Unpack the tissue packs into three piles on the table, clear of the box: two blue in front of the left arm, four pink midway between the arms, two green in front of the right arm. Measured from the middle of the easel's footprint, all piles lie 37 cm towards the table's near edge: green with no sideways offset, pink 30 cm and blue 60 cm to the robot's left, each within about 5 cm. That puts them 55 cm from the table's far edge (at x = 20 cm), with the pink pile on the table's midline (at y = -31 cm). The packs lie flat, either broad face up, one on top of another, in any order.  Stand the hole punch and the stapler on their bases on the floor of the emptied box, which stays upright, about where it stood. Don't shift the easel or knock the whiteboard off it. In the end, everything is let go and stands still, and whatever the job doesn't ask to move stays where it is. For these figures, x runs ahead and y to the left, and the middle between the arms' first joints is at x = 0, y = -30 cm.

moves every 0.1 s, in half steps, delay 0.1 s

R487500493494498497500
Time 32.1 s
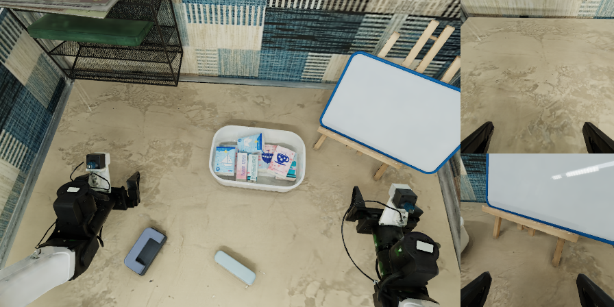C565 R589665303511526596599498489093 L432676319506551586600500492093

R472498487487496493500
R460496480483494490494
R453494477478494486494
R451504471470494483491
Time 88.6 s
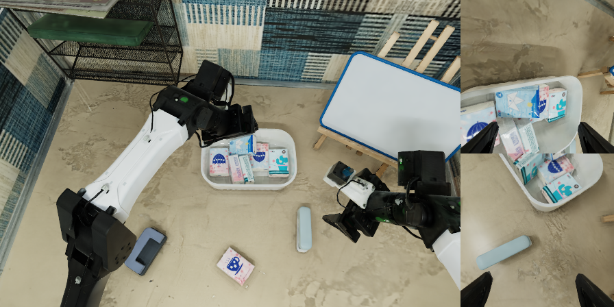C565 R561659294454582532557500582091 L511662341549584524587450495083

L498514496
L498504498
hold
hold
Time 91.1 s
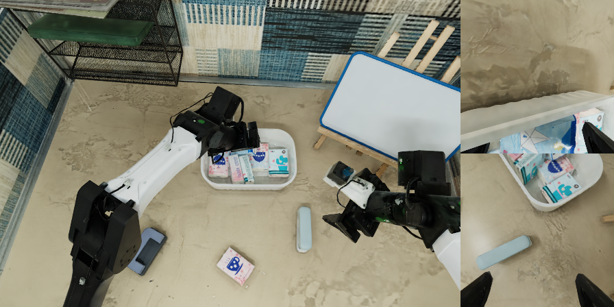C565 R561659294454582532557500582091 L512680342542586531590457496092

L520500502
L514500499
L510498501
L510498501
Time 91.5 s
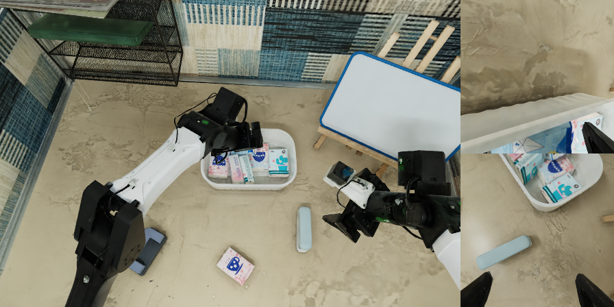C565 R561659294454582532557500582091 L514681343542585531590457496092

L510498501
L508498499
L506500499
hold
hold
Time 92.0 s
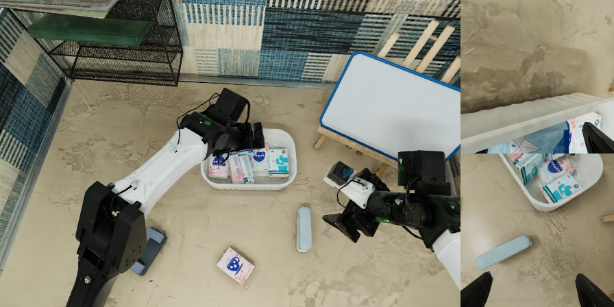C565 R561659294454582532557500582091 L515681343541585532591458496092

hold
L502498502500500500460
L502498502500500500460
L502498502500500500460
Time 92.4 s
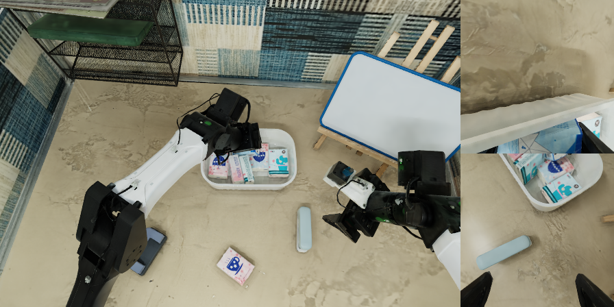C565 R561659294454582532557500582091 L515681343541585532591458496065

L500500498500500500460
L498500498500500500460
L498500498498500500460
L500488496
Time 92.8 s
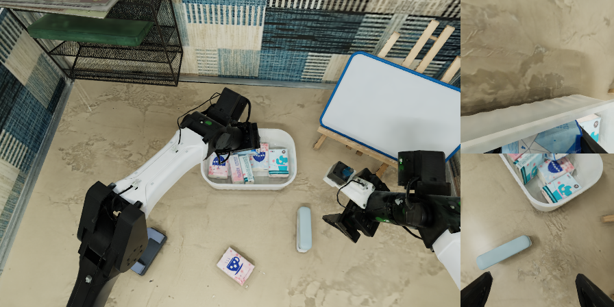C565 R561659294454582532557500582091 L515681343541585532590458496065

L501476492
L503454490
L505438487
L506412483
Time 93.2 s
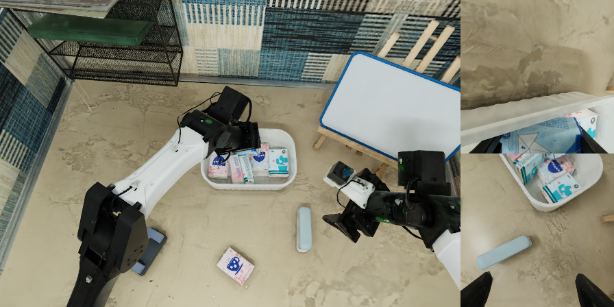C565 R561659294454582532557500582091 L516678342541586531591458496065

L506390479
L489392473504508502490
L472404465505516508490
L449432453505522512490
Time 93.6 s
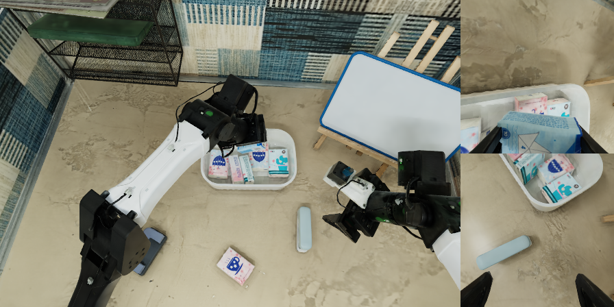C565 R561659294454582532557500582091 L518668340542585531591458495065

L441434452511528511490
L432438451515534510490
L435440459519536506490
L432446465521540506490
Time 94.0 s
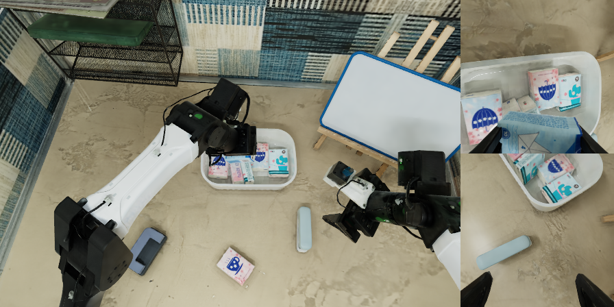C565 R561659294454582532557500582091 L509664330537590525593467482065

L432454463521542504490
L434458461523544504490
L437460456523546504490
L437462456522548502490
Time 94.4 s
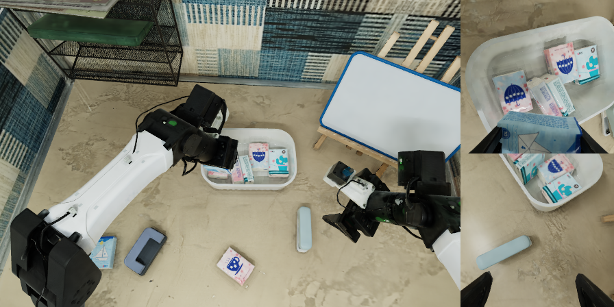C565 R561659294454582532557500582091 L499663323535591522590473467065

L439464456522548502490
L437468456522548502490
L437470454522548502490
L439474452522550502490
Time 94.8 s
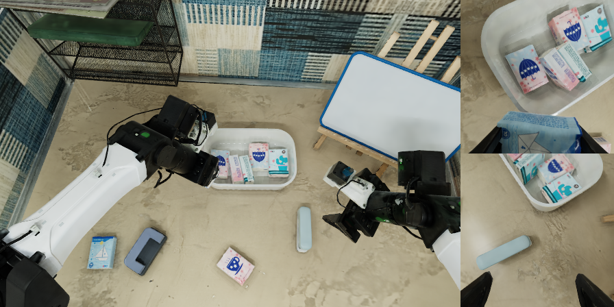C565 R561659294454582532557500582091 L488663315535592519583479448065

L439476452520550500490
L438480450520550500490
L438482450518550500490
L438486446518550500490
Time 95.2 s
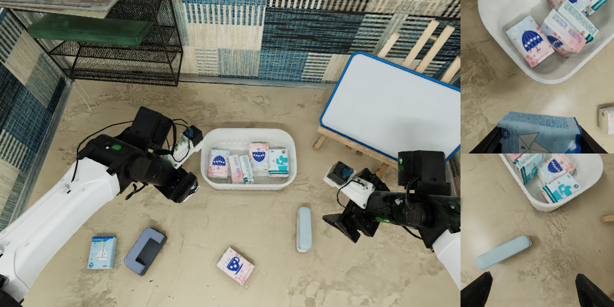C565 R561659294454582532557500582091 L477663308535592517571485431065

L440486444518552500490
L437490438516552500490
L439492438514552501490
L439496436514552501490
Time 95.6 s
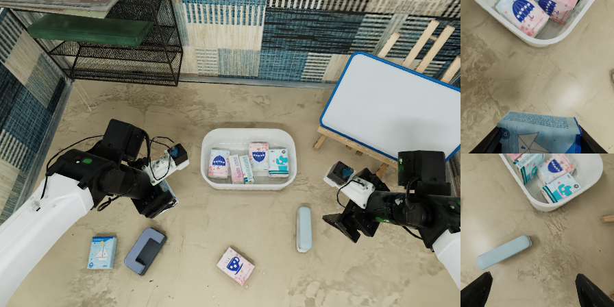C565 R561659294454582532557500582091 L466664301535592515555492417065

L441500434512552501490
L441502432512552501490
L441502432512552499490
L442502430512552499490
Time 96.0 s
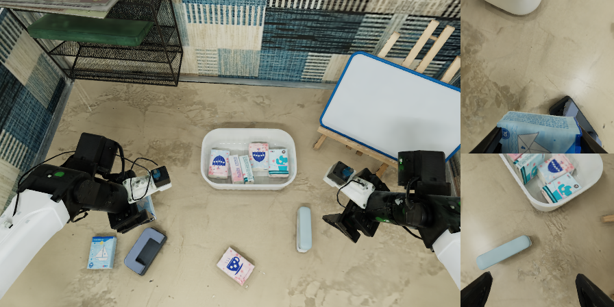C565 R561659294454582532557500582091 L454667292534593511535499406065

L442504430512554497490
L446508429510554497490
L448512429510554497490
L450516427508550495490
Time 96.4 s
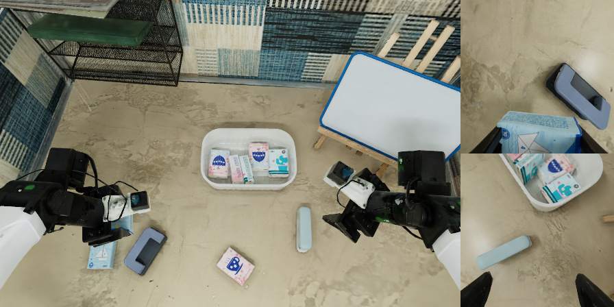C565 R561659294454582532557500582091 L443670285533594509514504401065

L454516428508546495490
L472506445507536493490
L481508450505526491490
L483508456503518490490
